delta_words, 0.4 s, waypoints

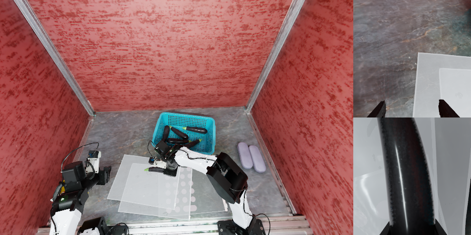R -51 848 335, -16 98 9, 19 -6 98, 36. L -357 726 300, 4 66 75, 100 0 -5, 56. Camera 881, -1 77 64, 100 1 0

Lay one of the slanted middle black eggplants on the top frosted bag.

R left 4 up 2 away 1 tipaway 1 close 36 L right 0 tipaway 0 close 1
